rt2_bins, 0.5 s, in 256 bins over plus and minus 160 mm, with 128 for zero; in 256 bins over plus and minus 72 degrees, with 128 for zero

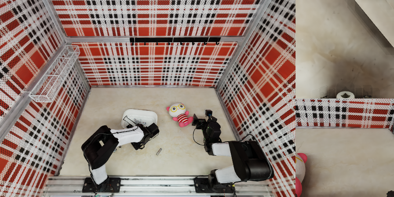R 379 -306 116, 97 -6 -22, -5 -100 4, 87. L 240 123 17, 27 26 -93, 67 -74 -1, 33. Camera -114 51 886, 64 0 -77, 0 -100 0

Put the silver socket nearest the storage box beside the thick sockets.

0 128 128 128 128 128 128 0 128 128 128 128 128 128 255
